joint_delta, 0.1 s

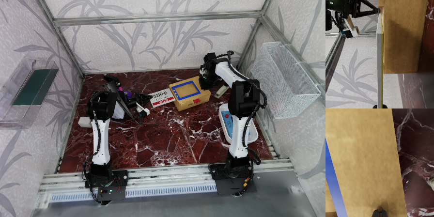R joints 5 121 104 -59 0 -2, 464 -251 97, 24 4 -97, 14 -99 0, 0. L joints -9 134 56 77 63 92, 433 78 82, 30 -95 -1, 2 2 -100, 3. Camera -199 32 872, 57 -2 -82, -6 -100 -2

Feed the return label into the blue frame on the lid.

R501499480526504495501 L486505512484486496497
